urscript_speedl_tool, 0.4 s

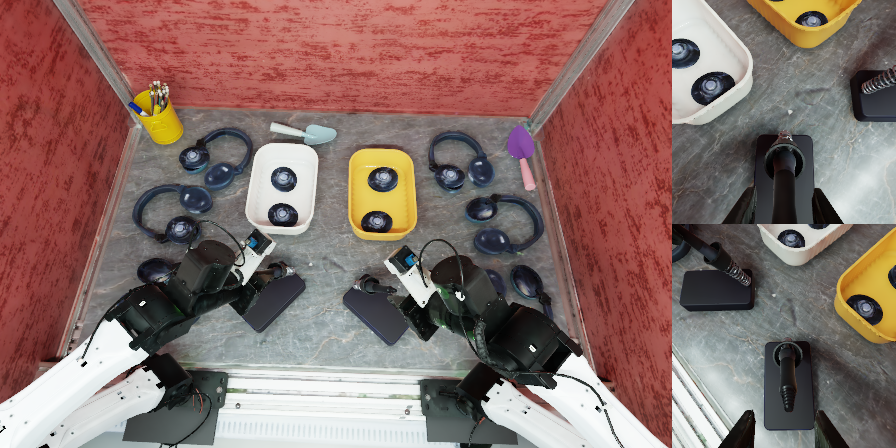R 123 677 184, -48 76 45, 69 1 72, 33. L -137 731 238, 47 73 50, 73 0 -68, 34. Camera 901, 1 90 43, 100 -1 0

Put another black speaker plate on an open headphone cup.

speedl(in_tool([0.143, 0.071, 0.129, -0.22, -0.20, 0.66]), a=5) # right
rq_move(83) # right
speedl(in_tool([-0.001, 0.000, -0.001, 0.00, 0.00, 0.00]), a=5) # left
rq_move(160) # left
